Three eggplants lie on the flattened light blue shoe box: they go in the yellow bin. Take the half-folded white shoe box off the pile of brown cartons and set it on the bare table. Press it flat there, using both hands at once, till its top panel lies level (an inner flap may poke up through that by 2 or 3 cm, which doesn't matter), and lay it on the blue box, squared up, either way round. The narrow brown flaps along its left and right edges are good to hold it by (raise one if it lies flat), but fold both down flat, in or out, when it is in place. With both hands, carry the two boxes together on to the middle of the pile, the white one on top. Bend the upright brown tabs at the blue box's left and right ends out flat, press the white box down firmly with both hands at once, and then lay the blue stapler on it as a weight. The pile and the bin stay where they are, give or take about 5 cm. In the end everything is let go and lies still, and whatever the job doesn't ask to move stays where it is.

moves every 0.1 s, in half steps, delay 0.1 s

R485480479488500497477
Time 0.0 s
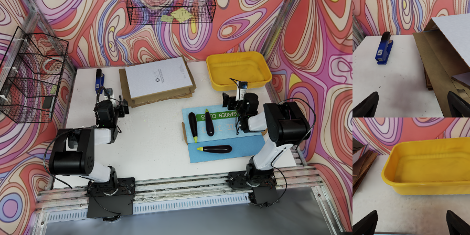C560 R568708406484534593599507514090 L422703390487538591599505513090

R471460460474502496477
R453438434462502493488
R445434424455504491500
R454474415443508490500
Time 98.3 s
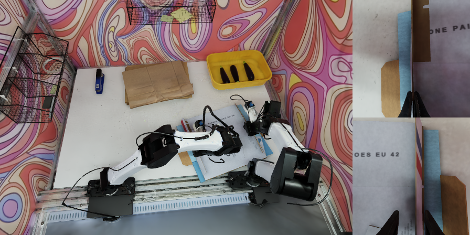C560 R584718363489588547594494534034 L518720338462584539591526532002

hold
hold
hold
hold
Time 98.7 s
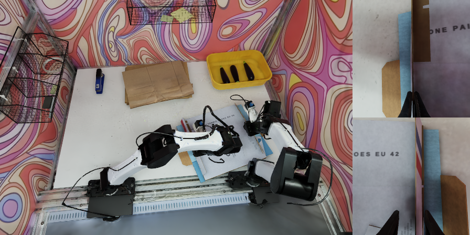C560 R584718363489588547594494534034 L518720338462584539591527532002

hold
R492500497497500512500
R482500495494500524500
R476504492494500524500
R475508490495500518500
R473514486495500510500
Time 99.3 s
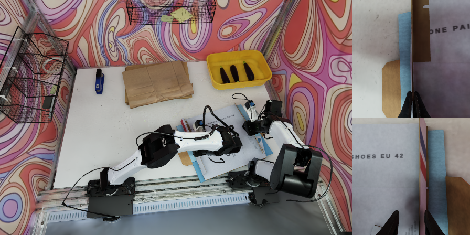C560 R582718363481587545594502535034 L518720338462584539591527532002

R473520482495502508500
R473530478493502508500
R474536472491502507500 L504502502
R476542468487502507500 L508504503
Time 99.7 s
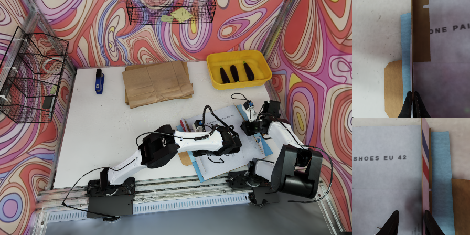C560 R580719363480586546594503534035 L517719338460583538590528532002

R479546462485502507500 L508504503
R483542463486502505500 L510504503502500496535
R485538463486502505500 L510504503502500496535
R488534465486502505500 L508504501500500496523
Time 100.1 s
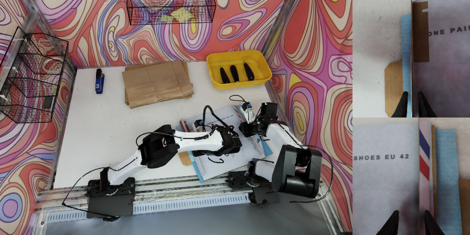C560 R578721363480586546594504535035 L518719338461583540591527532035

R490530467486502505500 L502506496
R490530467486502505500 L498506494
R490530467486502505500 L496506494
R490528469486502505500 L496498494501500488500
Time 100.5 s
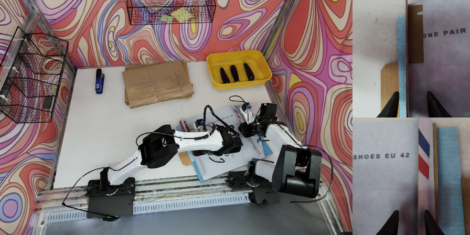C560 R578722362479586546594504534035 L518719339463583541591525532036

R492520473488500503500 L498492494506500472500
R495514480490500503500 L504480496511498459500
R495512482490500501500 L524456504516498445500
R495512482490500501500 L533454508516498449500
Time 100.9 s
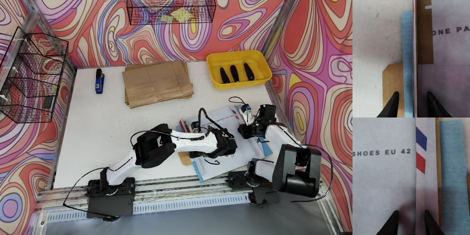C560 R578723362479587545594505534035 L515720338470585543593516533036

R495512482490500501500 L533470508513498459500
R497510484492500501500 L529486508510498469500
R497510484492500501500 L524496506508498478500
R497510484492500501500 L522494506507498484500
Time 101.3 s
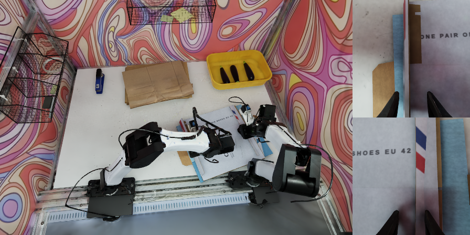C560 R578723361479587545594506534035 L518720339482587546594502533036

R497510484492500501500 L524488506505498486500
R497510484492500501500 L516488505505500490500
R497510484492500501500 L512488505505500492500
R497510484492500501500 L510488503505500492500
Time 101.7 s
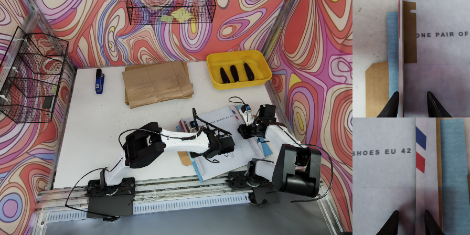C560 R578723361479587545594506534035 L520720339484587546594499533036

R497510484492500501500 L510488503505498492500
R497510484492500501500 L510488503505498492500
R497510484492500501500 L510488503505500492500
R497510484492500501500 L510488503505500492500
R497510484492500501500 L508488503502500494500
R497510484492500501500 L508488503502500494500
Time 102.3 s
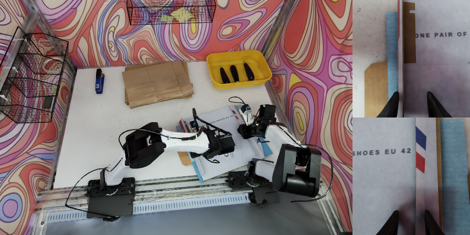C560 R578723361479587545594506534035 L520720339485587547594498533036

R497510484492500501500 L506488502
R497510484492500501500 L504490502
R497510484492500501500 L504492502
R497510484492500501500 L500496500
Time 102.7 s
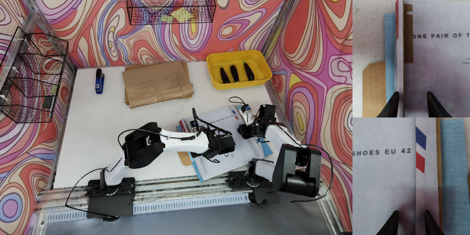C560 R578723361479587545594506534035 L521718340487587548594495533036

R497510484492500501500
R497510484492500501500 L496502500
R497510484492500501500 L496502498
R497510484492500501500 L496502498
R497510484492500501500 L496502500
R497510484492500501500 L496502498
R497510484492500501500 L496502498
R497510484492500501500 L496502498
R497510484492500501500 L496502498
R497510484492500501500 L496502500
R497510484492500501500 L496502500
R497510484492500501500 L496502498
R497510484492500501500 L496502500
R497510484492500501500 L496502498
R497510484492500501500 L502506500
R497510484492500501500 L510508503
R497510484492500501500 L518512505
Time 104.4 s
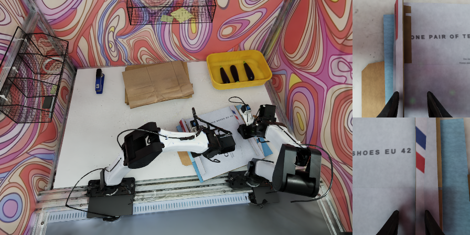C560 R578723361479587545594506534035 L521718340487587548594495533036

R497510484492500501500 L524514508
R497510484492500501500 L528524508
R497510484492500501500 L529530508498500500500
R497510484492500501500 L528534508
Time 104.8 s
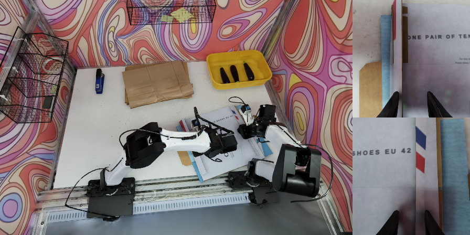C560 R578723361479587545594506534035 L523718340487587548594496533036

R497508484492500501500 L526536508
R497510484492500501500 L524538506
R497510484492500501500 L524540506
R497508484492500501500 L522542504496500500500
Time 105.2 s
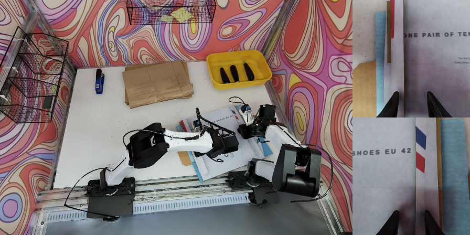C560 R578723361479587544594506534035 L525720341487587548594496533036

R497508484492500501500 L520542503
R497508486492500501500 L520538503
R499508486492500501500 L516534501
R499508486492500501500 L516528501
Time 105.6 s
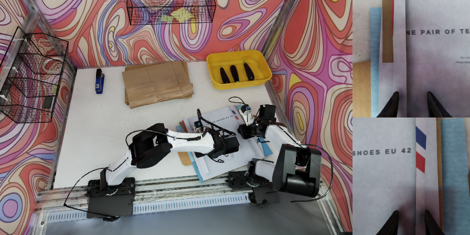C560 R578723361479587544594506534035 L526723341486587548594497533036

R499508486494500500500 L514526501
R499508486494500500500 L514526501
R499508486494500500500 L514526501
R499508486492500501500 L512522499
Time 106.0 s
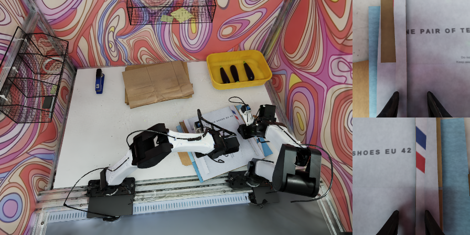C560 R577724361479587544594506534035 L526724341486587548594497533036

R499508486494500500500 L510516499
R499506488 L510514497
R499506490 L508514497
R497492484492500501500 L498492496498500502500
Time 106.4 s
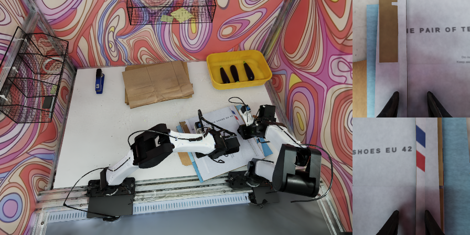C560 R577724361479587544594506533035 L526724341485587548594498533036

R497476480490500501500 L488472497498500506500
R499458492496500500500 L496456500500500502500
R503440516508500499500 L498444500500500500500
R507440537516500497500 L492454499
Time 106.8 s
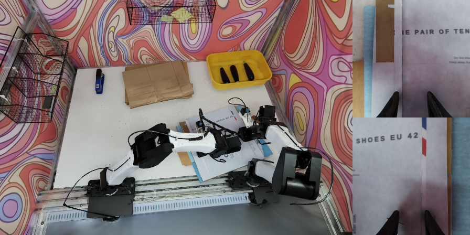C560 R576724353476591533594513532035 L528721341487587548594496533036

R510442553525500494500 L486464499
R512446563530500494500 L482472497
R513448567533500492500 L484472497
R513424565534498502507 L486464495502500494494
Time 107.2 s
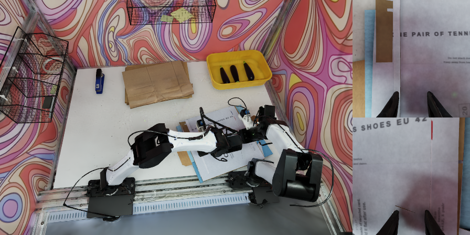C560 R575723351475593528594515531035 L528720341486587548594496533036

R510400559533496512507 L492458497507500484494
R523386566537496515500 L484456493508498476500
R536390563539496513500 L480460493510498475500
R542398561539494511500 L476466492510498475500
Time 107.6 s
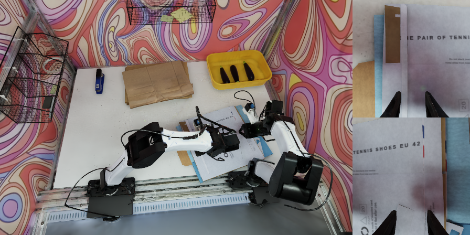C560 R578711356470588537594520529041 L524715340491587549594491533031

R558418562538492507500 L465476485510498477500
R572438565536490503500 L453484483509496481500
R582452564536490499500 L445488480509496483500
R584462562536490495500 L447492482509496483500
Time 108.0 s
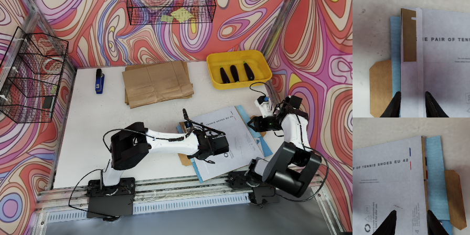C560 R587705361464583543593526528041 L515714336496587550593485533031

R580466560537490491500 L453494485509496485500
R574472557535490488500 L463496489509496485500
R566474555531490486500 L470496494509496487500
R555472550531492484500 L482496499509496489500
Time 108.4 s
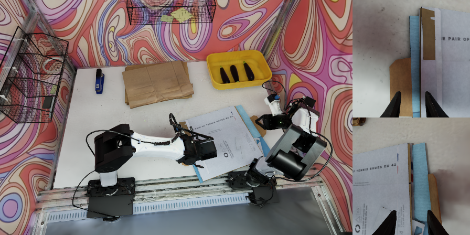C560 R595705364461580546592528529041 L507715333500586551592481534031

R543478545529492484500 L488498501509496491500
R535486539527494484500 L490500503509496493500
R532494534523494486500 L486504503508498495500
R530498532521496487500 L486502503508498497500
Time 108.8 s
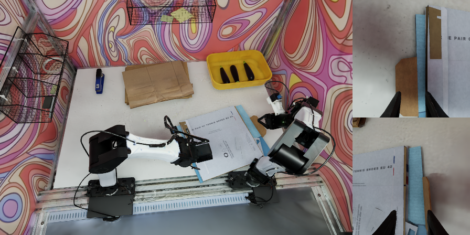C560 R597706365461578548591526532041 L505716332501586551592479534031

R528502528519498487500 L488500503508498497500
R526504528519498487500 L488498503508498495500
R526504528519498487500 L486500503508498495500
R528500528519498487500 L488498503508496497500
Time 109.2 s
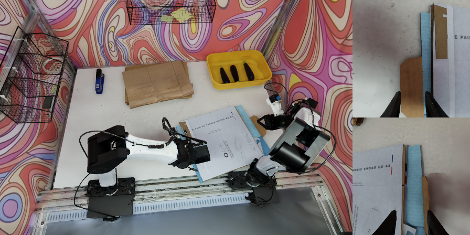C560 R597708365460578548591526532041 L503718331501586551592479534031

R528494528519498487500 L496494506508496497500
R528490528519498487500 L497494508508498497500
R528488528519498487500 L497494508506498496500
R528488528519498487500 L497494508506498496500
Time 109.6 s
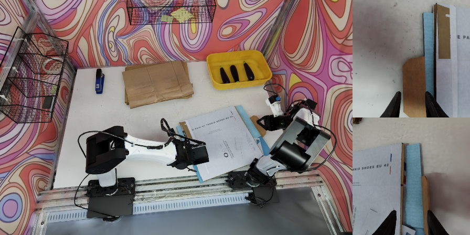C560 R597709365461578548591526532041 L502718331501586551592479534031

R526488528519498487500 L495494508506498496500
R524488526517498489500 L495494508506498496500
R517490521515498491500 L498494506
R513492515510498495500 L500496504
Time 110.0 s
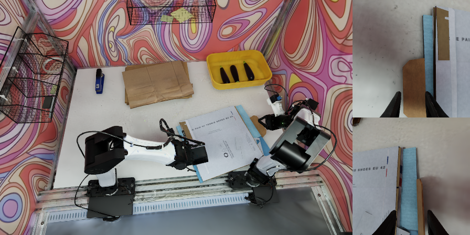C560 R600709368463577552592521534041 L502717331502585553591477534031

R507494509506500496500
R504496504
hold
hold
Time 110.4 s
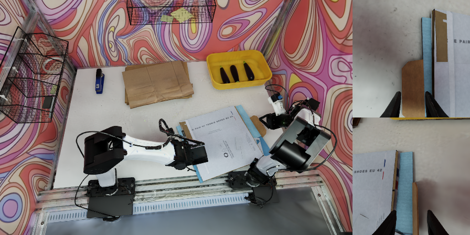C560 R601708369464576554592518535041 L502717332502584554591476534031

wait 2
R502512504502500498500 L502514498500500498500
R503526510506500494500 L504526496500500496500
R502542506504500496500 L502536496
R496550500500500500500 L504536498
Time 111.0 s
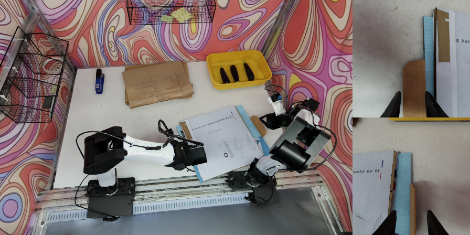C560 R601711369466575556592516535041 L501719331503584554590475535031

R498546500 L504536498500500500500
R498532502 L504532498
R498526500500500500500 L502532498
R498524500498500502500 L500530498500502506500
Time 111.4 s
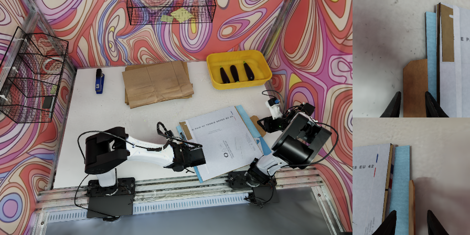C560 R601716369465575556592516535041 L502722331504584554590473535031

R496526498 L498530498500502506500
R494528496 L498530498499502508500
R492526493 L496528498497502508500
R494524494498500502500 L496528498497502508500
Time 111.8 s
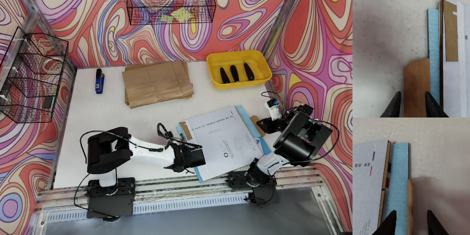C560 R601719369465576555592517535041 L502724331504584554590474535031

R494522496 L496526498498500506500
R494516498 L496524498498500506500
R494512498 L496522496498502506500
R494508496 L496520496498502506500
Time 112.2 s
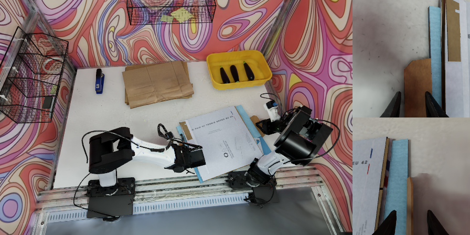C560 R601721369465576555592517535041 L502725331504584554590473535031

R494508496 L496520498498502506500
R494508496 L496516498500500506500
R494510494 L498510498
R494508496496502504464 L500504498
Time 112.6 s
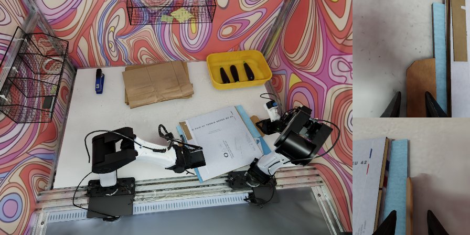C560 R601721369465576555592517535041 L501727331502584554591476535031

R496506496496500504464
R498502498498500502482
R504502500
R506502500
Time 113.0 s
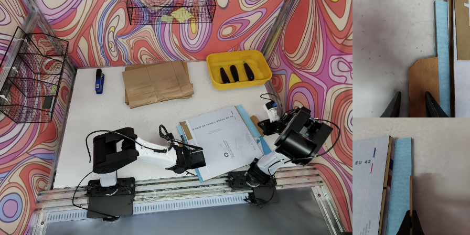C560 R599721368463575555592520535003 L501728331502584554591476535031

R506502500
R506502500
R506502500498502496496
R506502500
R506502500
R506502500
R506502500
R506502500
R504502500
R504502500
R504502500
R504502500
R504502500
R504502500
R504502500
R504502500 L504500502
R504502500 L510500503
R504502500 L514500505
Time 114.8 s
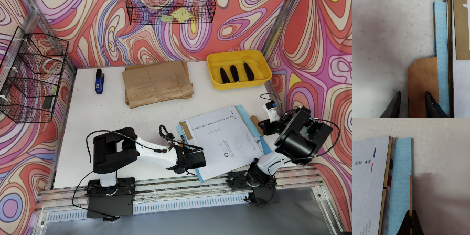C560 R599721368463575555592520535003 L502727331501584554591476535030

R504502500 L516500507
R504502500 L514500507
R504502500 L514500507
R506502500 L514498505
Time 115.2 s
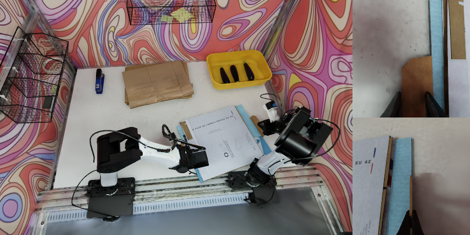C560 R599721368463575555592520535003 L504728332500584554591478535030

R504500502 L512498505
R504500500 L512496505
R504500500 L512496505
R504502500 L512496505
R504500500 L512496503
R504502500 L514496503500502494500
R504500500 L512496503
R504500500 L510496503
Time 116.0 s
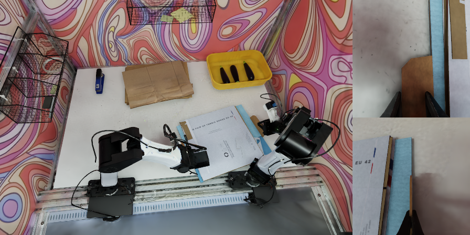C560 R599721368463575555592520535003 L504728332499584554591479534030

R504500500 L510498503
L508498503
L508498503
L506498502
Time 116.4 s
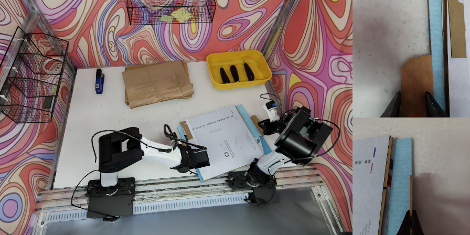C560 R600721369464575555592519535003 L504728332500584554592478534030

L504498500
hold
R498502496
R498502496
hold
R494502494498500504498 L508496501498500496500
R489504491496500506498 L514494501500500494500
R487504491496500506498 L514490501500500494500
R487506491496500506498 L514488501500500494500
R489504491496500506498 L514482501500500494500
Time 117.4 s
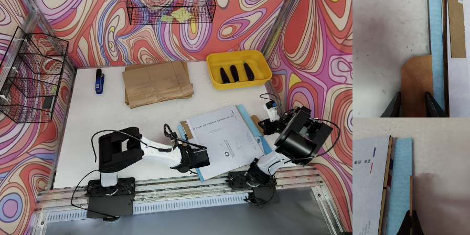C560 R600721369464575555592518535003 L505728332501584554591477534030

R487506489496500506498 L514476501
R489506489496500506498 L512472501
R489506489496500506498 L512468501
R489506489496500506498 L512464501
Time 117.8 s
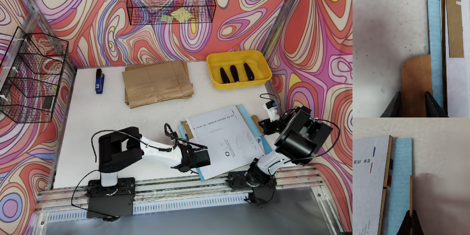C560 R601721369465575556592517535003 L505726332501584554591478534030

R491504491496500506498 L512462503500500496500
R491504491496500506498 L508468503
R493504491496500504498 L490482499497500508500
R494504494 L480492497495500514500
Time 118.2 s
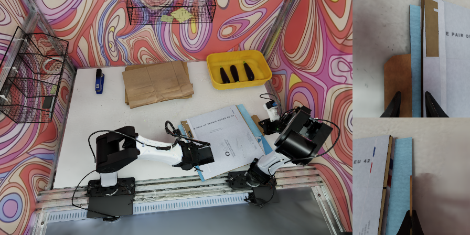C560 R601721369465575556592517535003 L512720334508583556589469533030

R496502494 L478492498495500516500
R498502496498502502498 L478494498495500516500
R498502496 L472504496495500518500
R498502496 L466510494495500518500
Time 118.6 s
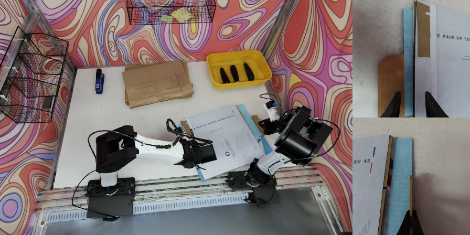C560 R601721369465575556592517535003 L513717334508583556589468534030

R496502496 L465514491495500520500
R496502496 L467514492495500518500
R496502496 L469514492495500518500
R496502496 L472514494495500514500
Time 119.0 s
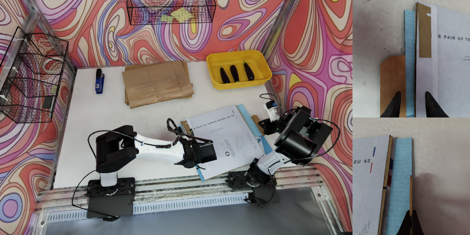C560 R601721369465575556592517535003 L512718334506583555590471534030

R496502496 L478510494497500512500
R498502496 L486510497497500508500
R498502496 L490508497
R498502496 L496506500
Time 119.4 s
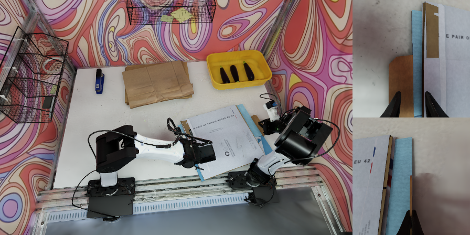C560 R601721369465575556592517535003 L509719333502584554591476534030

R498502496 L498504500
R498502496
R498502498
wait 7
R497500492490500501498 L492498499503500486500
R495498486480500499498 L482492499504498470500
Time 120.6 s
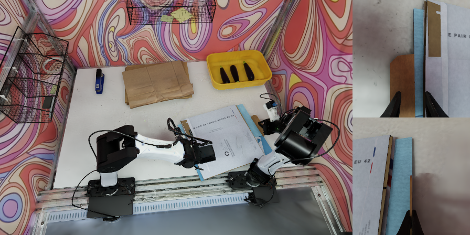C560 R601721369465575556592517534003 L509720333502584554591476534030

R495492490478500498498 L478482498505496456500
R496486496478500494498 L496458504508496442500
R498482498482500493498 L512452507511496435500
R500480502484498493498 L512458505511496435500
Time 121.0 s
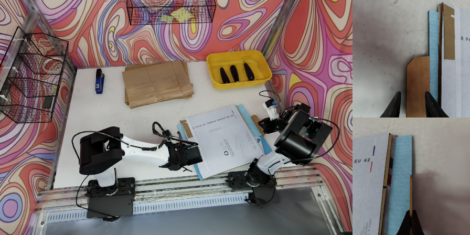C560 R600720369466580549592520533003 L500720332515582555585461535030

R502476506486498493498 L510470503511496437500
R501472510486498493498 L514476505511494437500
R501478508490498493498 L528480508513494437500
R504484506496498494498 L539478511515494437500
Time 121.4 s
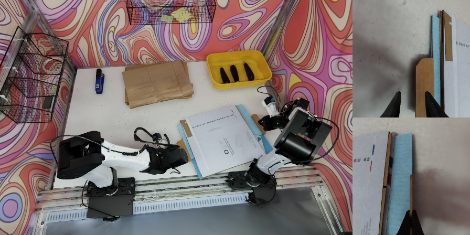C560 R600718369467584543593520531003 L495722332530575559575443534030

R504488506 L541478509512494449500
R504488506 L539474509511496459500
R504488506 L533476508508496469500
R504488506 L522484506508496474500
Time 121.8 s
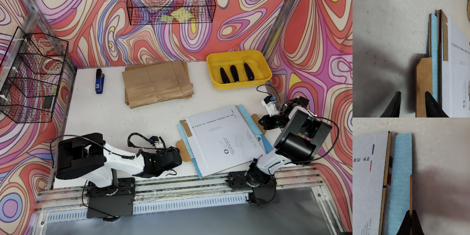C560 R599718369467584543593520531003 L498723332541568561565431533030

R504488506 L514490503505496480500
R504490506 L510492501505496482500
R504492506 L512488503505496484500
R504492506 L514484503505496484500
